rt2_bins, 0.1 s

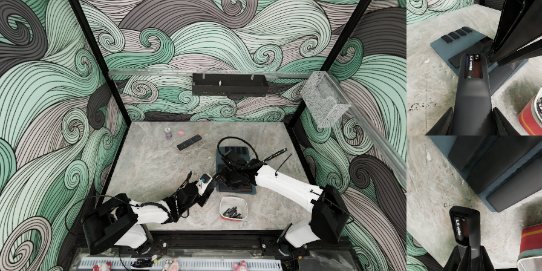R 255 -43 128, 28 32 -91, -65 -63 -42, 11. L 232 28 95, 63 -63 -45, -70 -71 0, 44. Camera -119 64 901, 64 -1 -77, 1 -100 2

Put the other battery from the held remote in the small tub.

0 129 130 127 129 128 128 227 128 128 128 128 128 128 255
